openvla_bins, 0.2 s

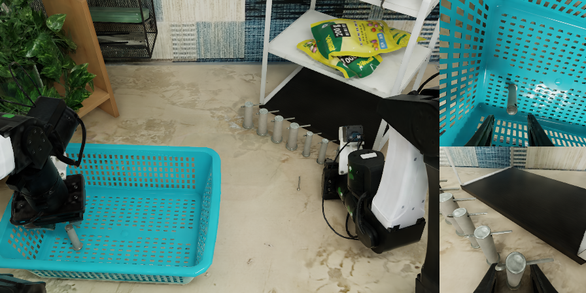R 244 35 920, -4 -42 91, 100 -5 2, 38. L -262 125 748, -2 56 83, 98 -14 12, 40. Camera 713, -2 -69 -72

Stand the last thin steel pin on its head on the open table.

128 129 128 126 128 128 103 128 137 136 128 128 129 91
